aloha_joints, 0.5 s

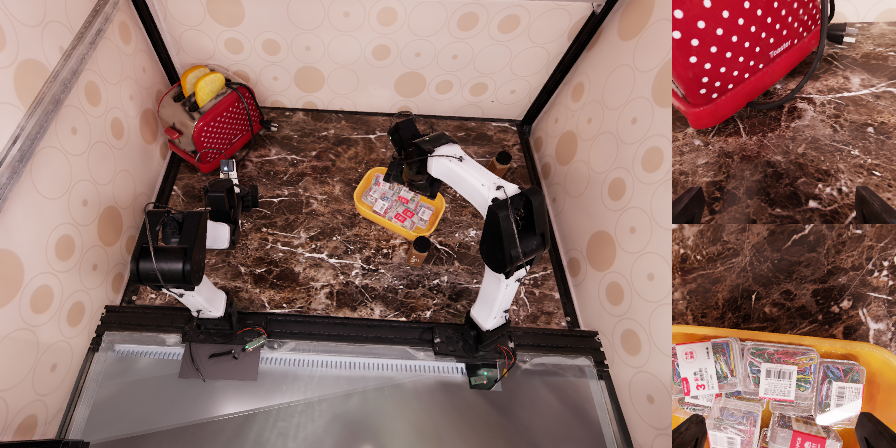R joints 33 108 89 -56 16 48, 384 -149 113, 34 -13 -93, -37 -93 -1, 89. L joints 1 90 22 41 -8 3, 381 339 69, 88 17 -44, 14 -99 -10, 89. Camera -185 45 917, 48 0 -88, 5 -100 2
[0.013, 1.568, 0.392, 0.710, -0.139, 0.050, 1.00, 0.580, 1.882, 1.551, -0.981, 0.284, 0.838, 1.00]

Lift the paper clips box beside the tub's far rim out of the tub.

[0.013, 1.568, 0.392, 0.710, -0.139, 0.050, 1.00, 0.611, 1.968, 1.670, -1.119, 0.233, 0.936, 1.00]
